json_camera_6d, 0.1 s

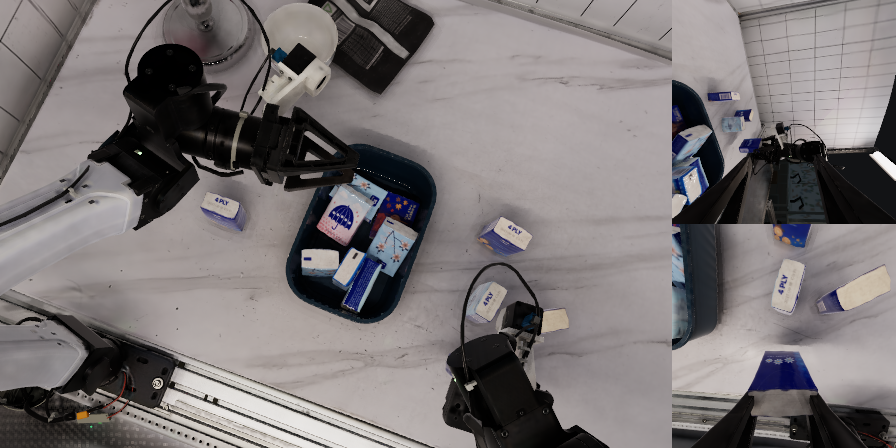R 176 192 615, 4 -5 100, 95 30 -2, 42. L 8 -62 535, 97 24 0, 3 -11 -99, 65. Camera 751, 0 -22 -98
{"right": {"position": [0.176, 0.192, 0.615], "rotation": [0.296, -0.953, -0.061, 0.954, 0.298, -0.025], "gripper": 0.042}, "left": {"position": [0.008, -0.062, 0.535], "rotation": [0.241, -0.964, 0.116, 0.030, -0.112, -0.993], "gripper": 0.065}}

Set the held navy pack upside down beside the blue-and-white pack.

{"right": {"position": [0.183, 0.198, 0.632], "rotation": [0.322, -0.943, -0.080, 0.941, 0.328, -0.080], "gripper": 0.036}, "left": {"position": [0.008, -0.062, 0.535], "rotation": [0.241, -0.964, 0.116, 0.031, -0.112, -0.993], "gripper": 0.066}}
